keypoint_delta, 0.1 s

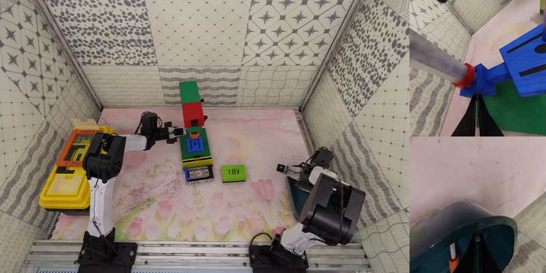R 417 843 413, 18 90 41, 34 -44 83, 5. L -101 803 641, 85 32 41, 12 64 -76, 5. Camera 883, 0 80 60, 100 0 0

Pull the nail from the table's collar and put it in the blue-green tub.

R498503496493506487501497506 L500500500499496504501503496
